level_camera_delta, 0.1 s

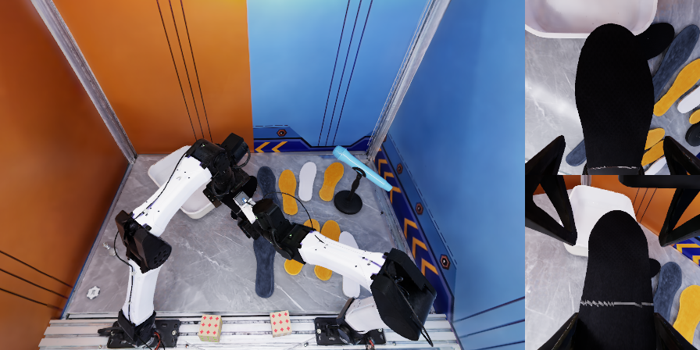R -54 694 437, -50 50 71, 70 -24 67, 65. L -113 657 490, 5 96 26, 72 -21 66, 92. Camera 878, -1 76 65, 100 1 0

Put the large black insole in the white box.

R500503499499500500482 L506522503503503498500
